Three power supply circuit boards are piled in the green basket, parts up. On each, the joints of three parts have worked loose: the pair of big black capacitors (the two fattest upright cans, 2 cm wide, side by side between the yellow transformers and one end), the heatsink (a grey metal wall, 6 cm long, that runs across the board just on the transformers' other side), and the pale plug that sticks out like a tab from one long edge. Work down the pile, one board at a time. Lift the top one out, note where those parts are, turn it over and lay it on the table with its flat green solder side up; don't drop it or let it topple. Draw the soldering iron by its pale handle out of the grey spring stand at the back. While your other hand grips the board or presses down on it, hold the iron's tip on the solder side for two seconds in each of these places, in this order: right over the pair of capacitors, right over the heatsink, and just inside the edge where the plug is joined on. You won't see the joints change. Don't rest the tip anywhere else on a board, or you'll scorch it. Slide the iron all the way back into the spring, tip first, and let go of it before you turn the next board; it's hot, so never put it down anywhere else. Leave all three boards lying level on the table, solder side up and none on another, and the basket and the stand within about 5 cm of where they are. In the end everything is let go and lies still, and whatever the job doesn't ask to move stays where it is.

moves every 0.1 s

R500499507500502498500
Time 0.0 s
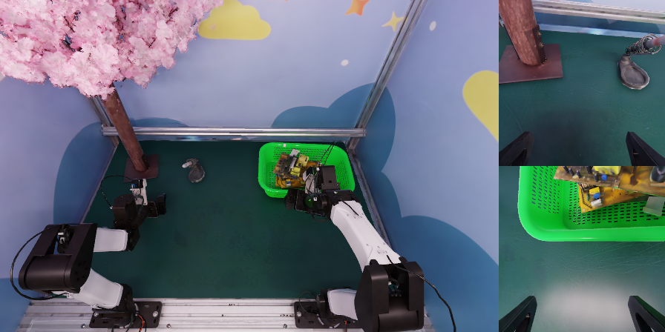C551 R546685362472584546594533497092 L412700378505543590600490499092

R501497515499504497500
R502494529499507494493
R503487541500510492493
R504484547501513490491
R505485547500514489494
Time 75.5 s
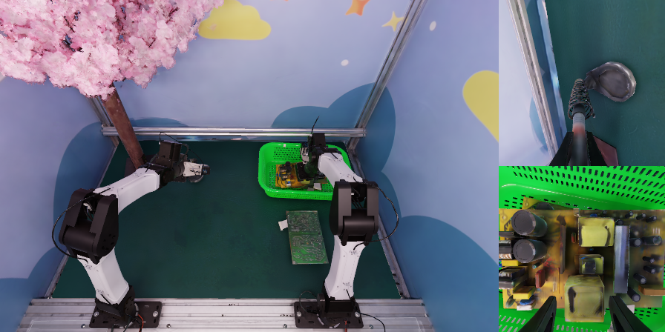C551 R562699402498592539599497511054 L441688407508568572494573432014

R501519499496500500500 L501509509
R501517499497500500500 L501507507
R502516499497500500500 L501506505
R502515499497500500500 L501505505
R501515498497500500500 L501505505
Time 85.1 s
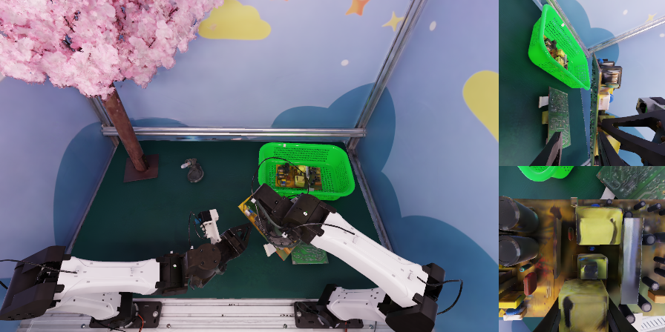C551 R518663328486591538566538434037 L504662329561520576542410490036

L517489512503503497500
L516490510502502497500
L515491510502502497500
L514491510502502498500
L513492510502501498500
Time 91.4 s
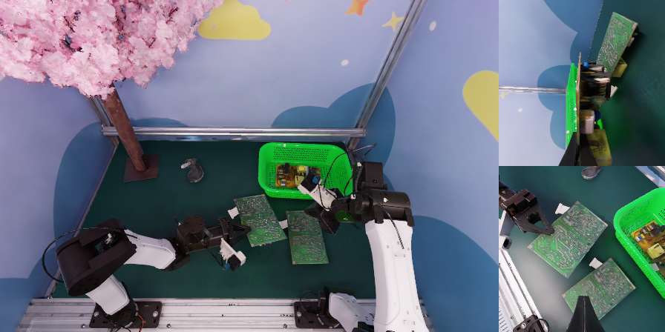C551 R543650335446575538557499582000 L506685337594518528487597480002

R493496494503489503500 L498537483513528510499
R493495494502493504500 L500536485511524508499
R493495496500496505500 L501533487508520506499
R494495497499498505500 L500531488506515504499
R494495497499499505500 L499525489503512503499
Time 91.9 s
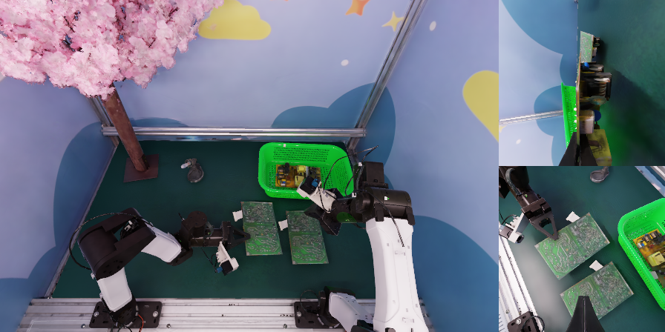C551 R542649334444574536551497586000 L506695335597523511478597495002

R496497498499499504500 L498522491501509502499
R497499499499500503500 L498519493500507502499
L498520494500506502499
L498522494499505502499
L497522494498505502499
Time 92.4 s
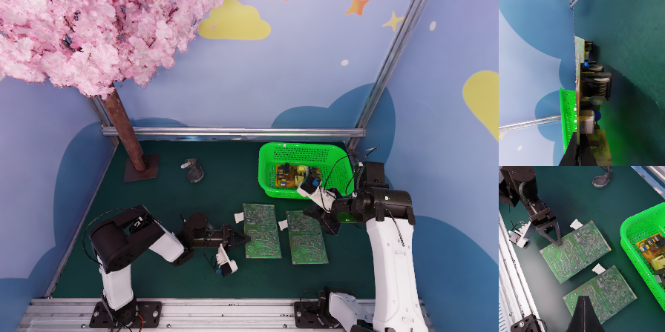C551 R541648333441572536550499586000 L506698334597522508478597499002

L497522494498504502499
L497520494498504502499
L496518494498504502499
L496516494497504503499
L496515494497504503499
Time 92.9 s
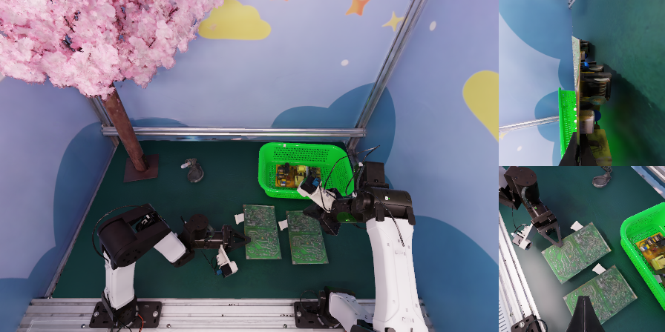C551 R541648333441572536551499586000 L506700334597521508478598500002

L496515493497504503499
L496515493497504503499
L496515493497504503499
L496514494496504503499
L497511495497503503499
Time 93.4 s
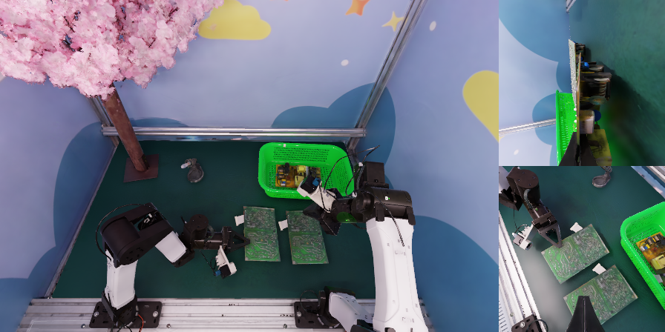C551 R541648333441572536551499586000 L506702334597523505477597500002

L498507496498502502499
L499505497
L499505498
L499504499
L499503499
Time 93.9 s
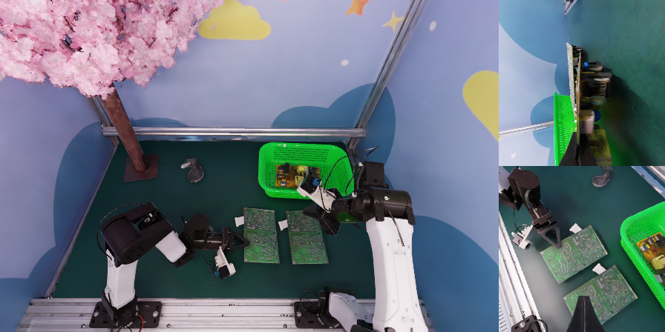C551 R541649333441572536551499586000 L505703333597523504477597499002

L499502500
L499502500
L500502500
L500502500
hold
L499502500
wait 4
L500502500499499501540
L500502500499499501540
L500502500499499501539
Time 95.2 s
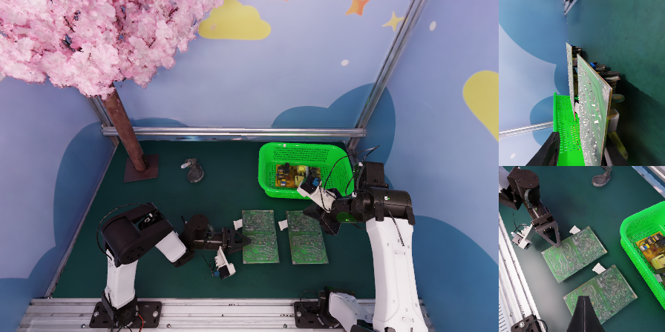C551 R541649333441573536551499586000 L505703333597524503476597499044

L500501500499499500515
L500501500499499500507
hold
hold
hold
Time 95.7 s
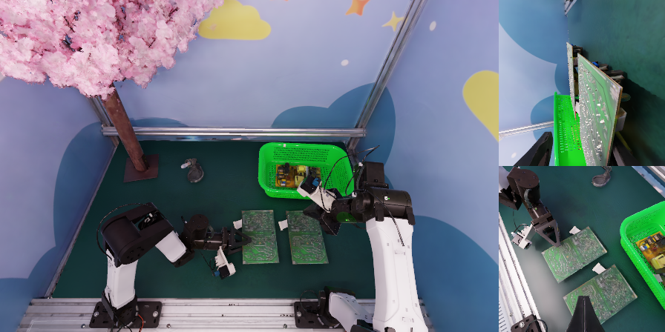C551 R541649333441573536551499586000 L505703333597523504477597499055

L492501499
L485501499
R498506500500499501500 L472499498499500500509
R496512501 L464493499499500499509
R492524503501497502500 L467481504497496496506
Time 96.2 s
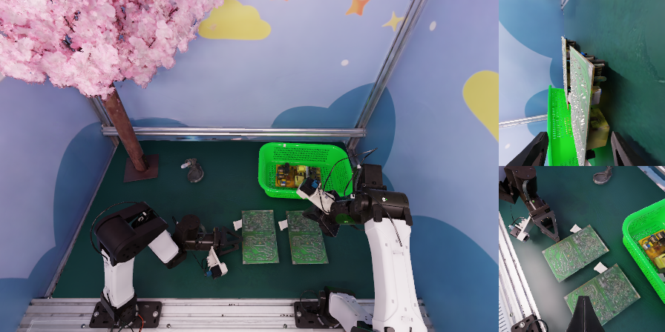C551 R541652333441573534551501586000 L496705334596525508475597494063

R489530505503496503500 L474473508494493493500
R487533508504495504500 L479470512489489491500
R486531511505495505500 L481469516486486490500
R485529513506495506500 L481469519483484490500
R484528513507495506500 L481469522483482490500
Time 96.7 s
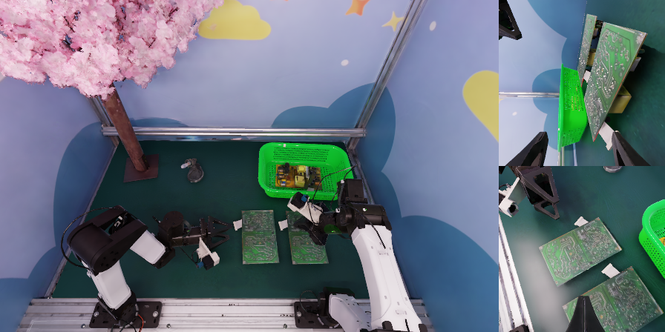C551 R537670333438572530546503589000 L488693341596517521488597480064

R483528512507495507500 L479470523482480490500
R483527513508495507500 L478474523480480490500
R483526513508495507500 L478477524478479491500
R482526514508495507500 L477479524477479491500
R482527514507494507500 L477481525477479491500
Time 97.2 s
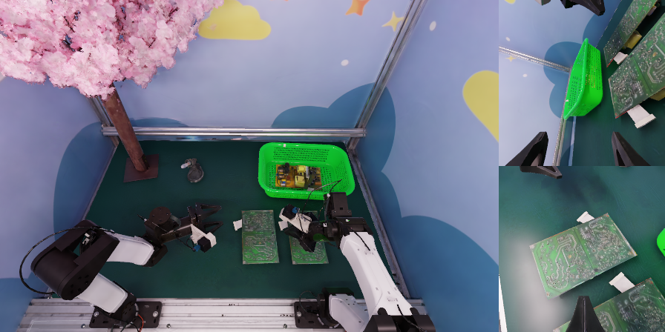C551 R532686335433569528541502591000 L481680349591510541508592461064

R482529514506494508500 L477482526477479491500
R485522514506495507500 L477485527477479492500
R486515512507496507500 L477483528478478491500
R489502511507497506500 L477485528478478491500
R491496508505498505500 L476489528478478491500
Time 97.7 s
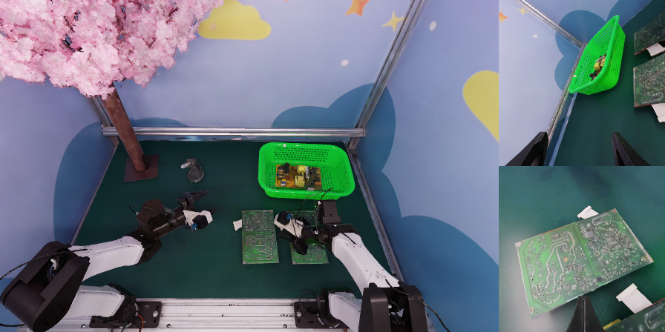C551 R529696337430566528537500593000 L473672358579512560530578445064

R493493506503498504500 L476492528478478491500
R494494503502498504500 L475493527479478491500
R495495501501498504500 L475494526479478491500
R495495501500498504500 L474495526480478491500
R496497500500499503500 L474497526481477490493
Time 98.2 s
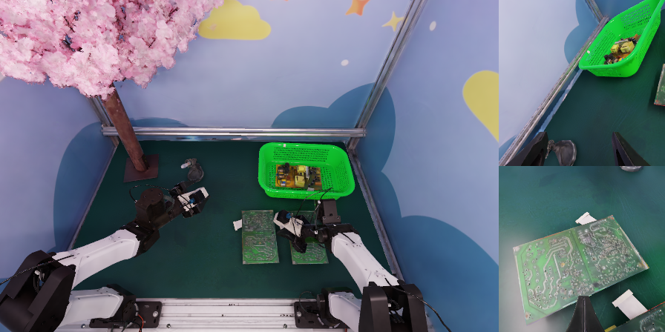C551 R528695338428563528536499593000 L466669368563521575553559439063

R497497500 L474499525481477490493
R498497501 L474501525481477490492
L474503525482477490500
L474508525481478491495
L474513524481478491500
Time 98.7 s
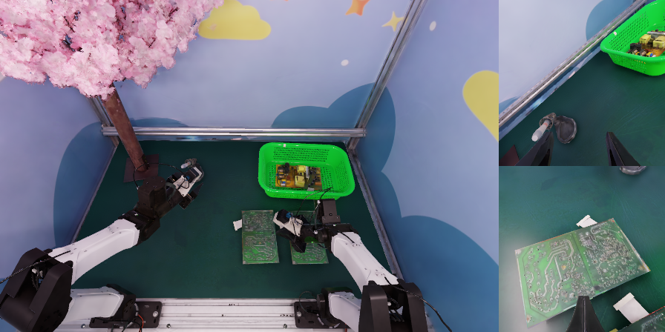C551 R527694338427562528536500593000 L458669377545532584574539445052

L474513524481478491495
L475512524481478491500
L475511523481478490494
L474511523482478490500
L474512521482478491495
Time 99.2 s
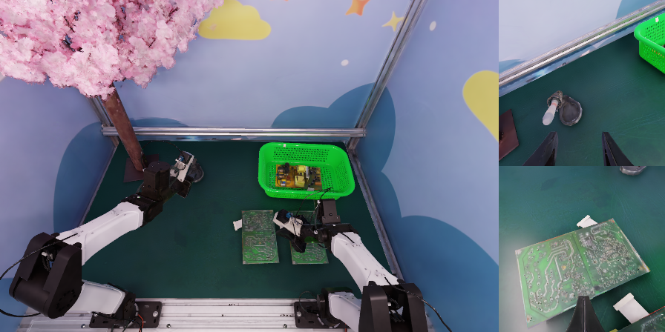C551 R527694338427562528536500593000 L450673387528546584590518460044

L476513519482479492500
L481510512486484494500
L483509509488486495500
L484509507489488496500
L486507509490488496500
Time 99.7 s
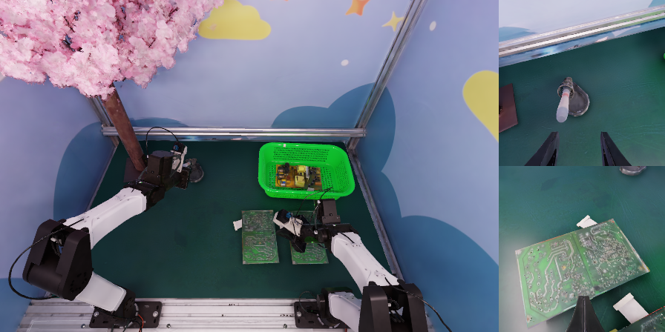C551 R527694338427562528536500593000 L445676392517558580597506476042

L487505509492490497500
L488504507493491498500
L489504506494492498494
L489503506494492498494
L489503507494493498500
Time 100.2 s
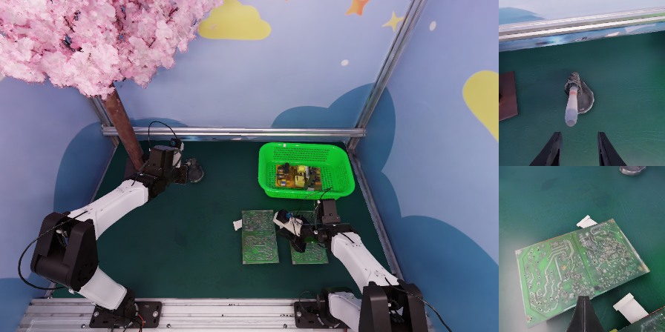C551 R527694338427562528536500593000 L442678395512563576599500485037

L490502506495494499500
L492501504497496500500
L495501501498497501500
L496500501
L496499502
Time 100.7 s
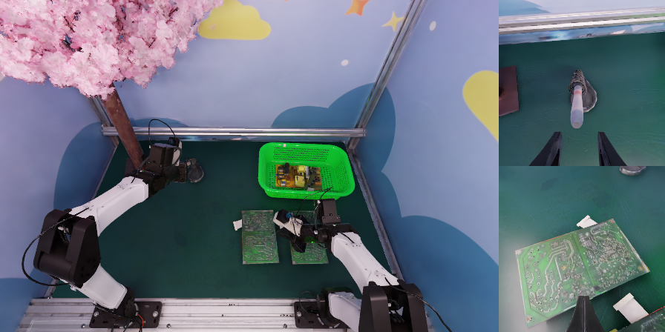C551 R527694338427562528536500593000 L441678395510566575599498489037

L497499502
L497498502
L498499501
hold
hold
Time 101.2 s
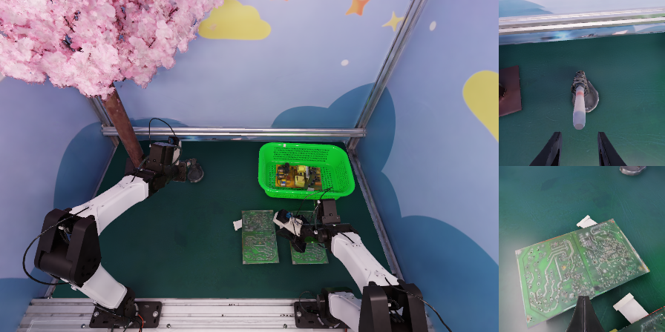C551 R527694338427562528536500593000 L440678396508566575599499490037

hold
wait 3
R497506501 L500504503
R494512503 L500509505501500500500
R488523505 L501516513
R486532505 L502519518503500499500
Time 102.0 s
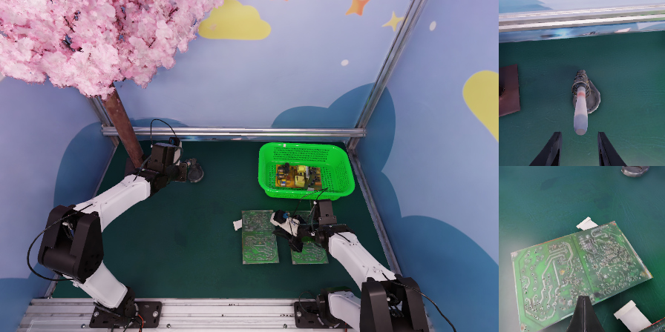C551 R524697339427562528534499594000 L440682398508567574600499491037

R490527505 L502515516
R494520507 L503510516503500499500
R496515508501503500500 L504506516504501499500
R496517504 L504506518503501499500
R497516501 L503504515503501499500
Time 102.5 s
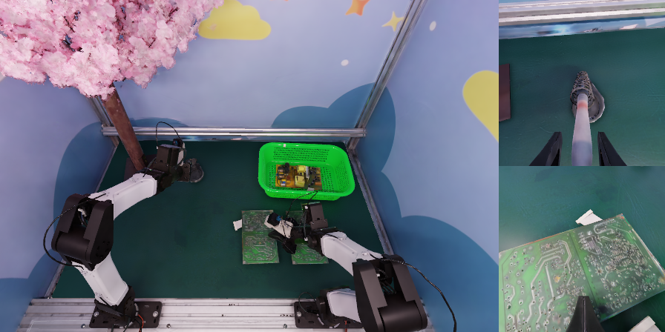C551 R521704341427563528535499594000 L440688403507567574600499492037

R500513499498502499500 L503502513503501499500
R502511498497501499500 L504500511503501499500
R503511497497501498500 L505500511503502499500
R503512495496501498500 L504501510503502499500
R503512495496501498500 L504502510503502500500
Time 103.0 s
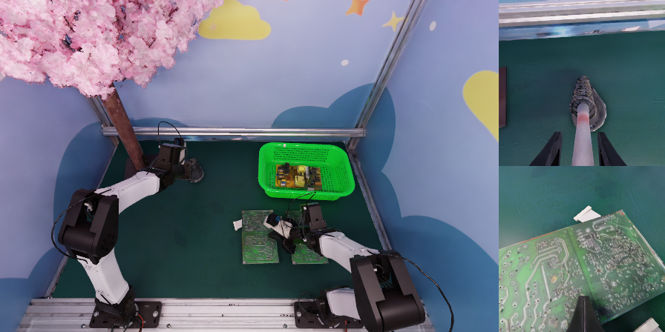C551 R521706341428563528536499593000 L440690406507567574600499492037

R503513494496501498500 L504503510
R503512494496501499500 L504501508
R503511494497501499500 L503499506
R502510494497501499500 L503496504
R502510494496501499500 L503496504
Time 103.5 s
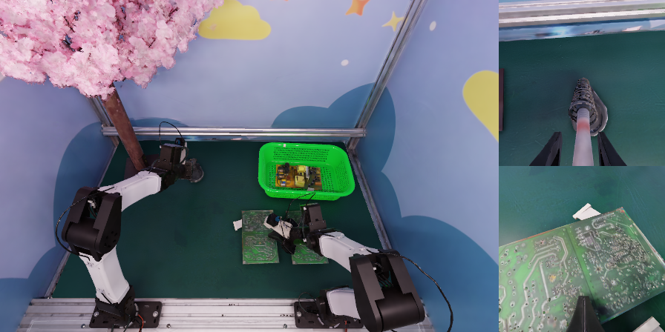C551 R521706341429564528536499593000 L441692408507566575600499492037

R502510494496501499500 L503497503
R502510494496500499500 L503497503
R502510493496500499500 L503498502
R503510493496500499500 L503499501
R503509493496501498500
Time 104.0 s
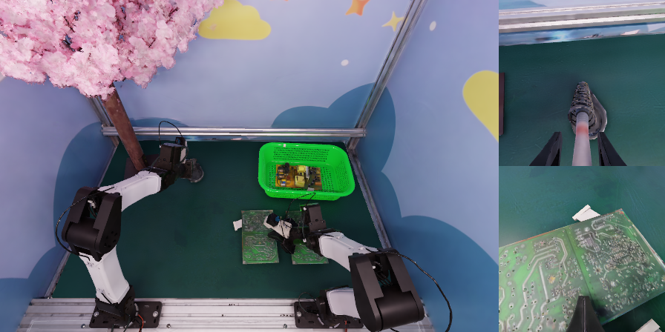C551 R521706341428563529536499593000 L441691409507565576600500491037

R504509492496501498500
R504509492495501498500
R504509493496501498500
R504508494496501498500
R503508493496501498500
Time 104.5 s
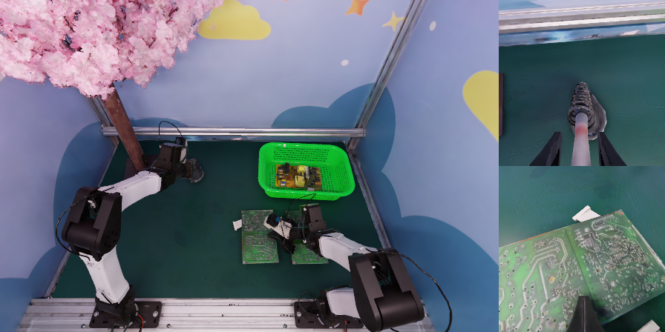C551 R521706341427562529536498593000 L441691409507565576600499491037

R503508493495500498500
R503508493495500498500
R503508493495500498500
R502508493495500498500
R502508493495500498500
R503508493495500498500
R503508493495501498500
R503508493495501498500 L500501500499500499464
R503508493495500498500 L499501500499500499464
R503508493495501498500 L500501499499500500486
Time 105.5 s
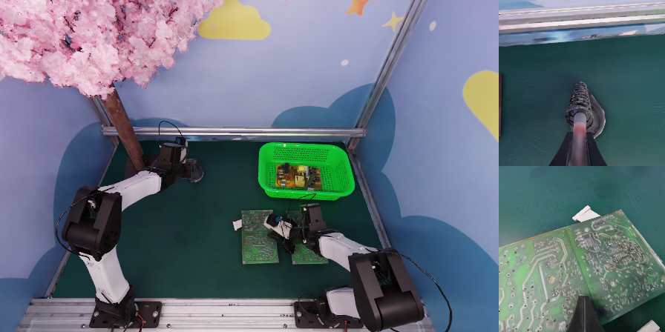C551 R521706341427562529536498593000 L441691409508565576600499490013

R503508493495500498500 L499501499499499500488
R503508493495500498500 L499501499499499500488
R503508493495501498500 L499501499499499500488
R503508493495500498500 L499496493
R503508493495500498500 L498490487
R503508493495501498500 L497481474
R502508493495500498500 L495471463
R503508493495500498500 L494463455
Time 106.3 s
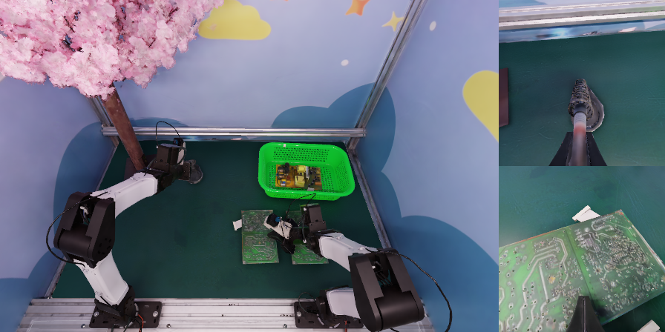C551 R521706341427562529536498593000 L440687403508566575600499490013

R503508493495501498500 L495460455
R503508493495501498500 L495462456
R503508493495500498500 L494465457
R503508493495501498500 L496469458501501501490
R503508493495500498500 L498474458501502503490
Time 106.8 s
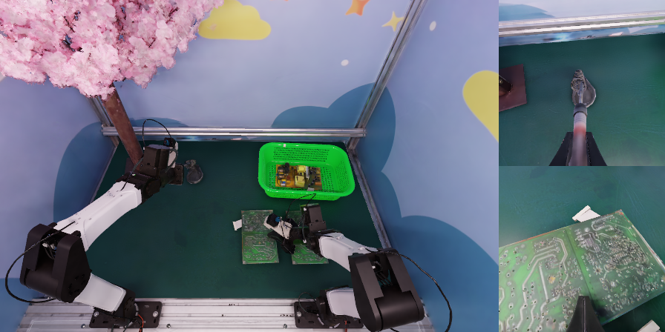C551 R521706341427562529536498593000 L440672388510565576599498489013

R503508493495500498500 L506484461502509507490
R503508493495501498500 L513492464504515511490
R503508493495500498500 L518498467505519514490
R503508493495500498500 L520498470506522515490
R503508493495500498500 L522495472508523515490
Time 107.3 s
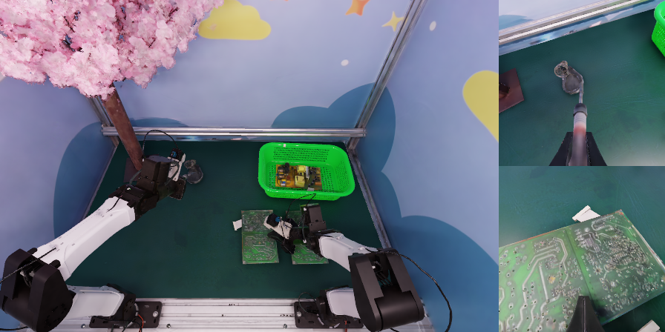C551 R521706341427562529536498593000 L446670375517565574594511469013

R503508493495500498500 L523493472509524515490
R503508493495500498500 L524492472510524515490
R503508493495500498500 L524491473510525515490
R502508493495500498500 L523492473510525514490
R502508493495500498500 L522493473510525514490
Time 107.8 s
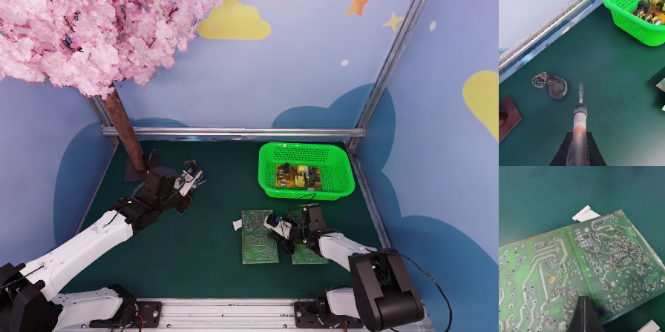C551 R521706341427562529536498593000 L456669365528563573577530444013

R502508493495500498500 L523495472509525514490
R503508493495500498500 L523496471509525515490
R503508493495501498500 L523496471509525515490
R503508493495501498500 L522497470508524515490
R503508493495500498500 L521497471508524514490
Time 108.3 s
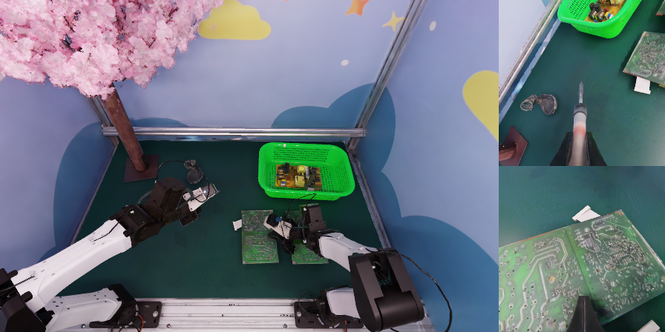C551 R521706341427562529536498593000 L466669354539563566549547426013

R503508493495501498500 L521497471508524514490
R503508493495501498500 L521496471509524513490
R503508493495500498500 L522494471509525513490
R503508493495501498500 L522491472509524513490
R503508493495500498500 L522489473509524512490
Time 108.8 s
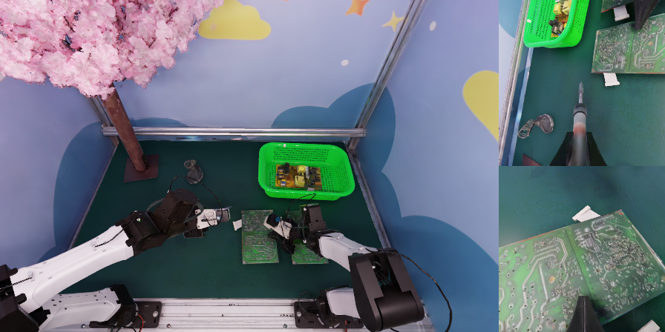C551 R521706341427562529536498593000 L475670343547568557514558420013

R503508493495500498500 L523488474510524512490
R503508493495501498500 L523491475509524512490
R503508493495500498500 L522495475509524513490
R503508493495500498500 L522495475508524514490
R503508493495500498500 L522494474508524513490
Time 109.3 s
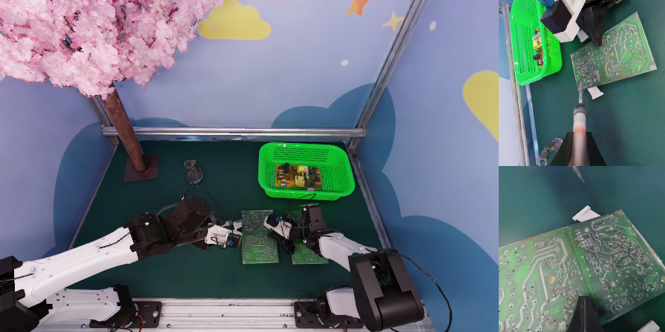C551 R521706341427562529536498593000 L485669332552572546479563426013

R503508493495500498500 L522494474508524513490
R503508493495500498500 L521495474508524513490
R503508493495500498500 L520496474508524514490
R502508493495500498500 L520496475508523513490
R502508493495500498500 L518497476508522513490
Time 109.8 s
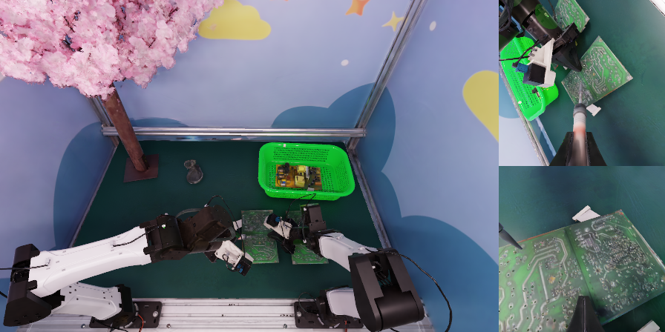C551 R521706341427562529536498593000 L496668322552578535447562442013

R502508493495500498500 L511498483506516509490
R503508493495501498500 L508503490505512507490
R503508493495501498500 L507506495504508505490
R503508493495501498500 L509507497504507504490
R503508493495501498500 L509504497503506502490
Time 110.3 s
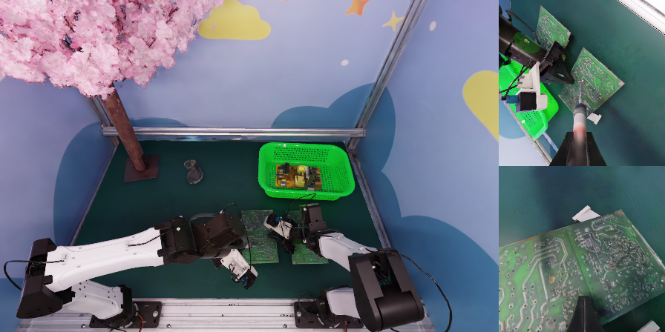C551 R521706341427562529536498593000 L500672318548582531433557453013

R503508493495500498500 L508501499503504500490
R503508493495501498500 L507499501503503498490
R503508493495501498500 L508499502503502497490
R503508493495500498500 L508500502502501497490
R503508493495501498500 L507503503502501498490
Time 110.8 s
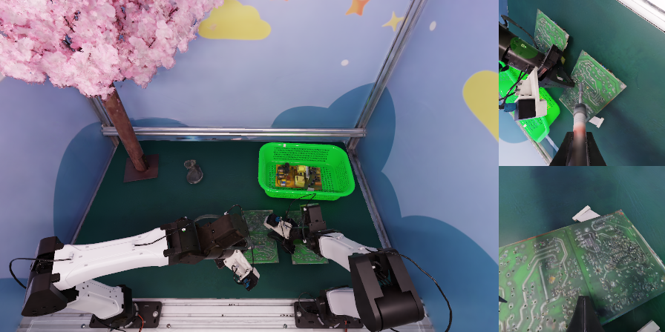C551 R521706341427562529536498593000 L502673318549582530431557455013

R503508493495501498500 L505503502
R503508493495500498500 L503501501
R503508493495500498500
R503508493495501498500
R503508493495500498500
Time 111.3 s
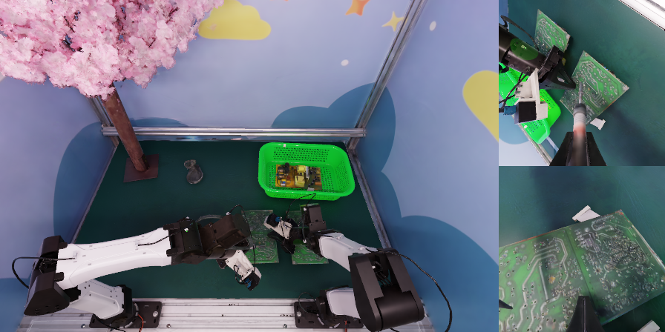C551 R521706341427562529536498593000 L503674319549582531431558456013

R503508493495500498500
R503508493495501498500
R503508493495500498500
R503508493495500498500 L500498499
R503508493495500498500 L500497499
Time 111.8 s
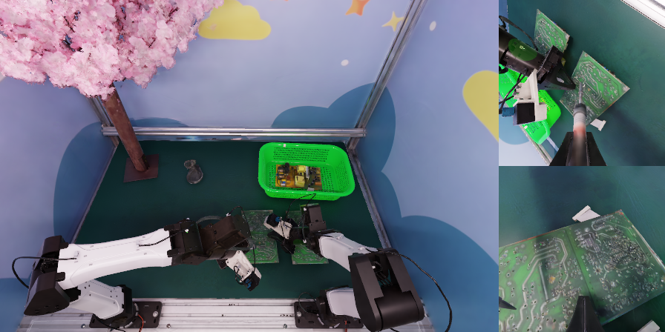C551 R521706341427562529536498593000 L503675319549581531431558456013

R502508493495500498500 L499497500
R503508493495500498500 L499497500
R503508493495501498500 L499498500
R503508493495501498500 L504502503499500501490
R503508493495500498500 L508506505498500502490
R503508493495501498500 L510507506498500503490
R503508493495500498500 L510510506497500503490
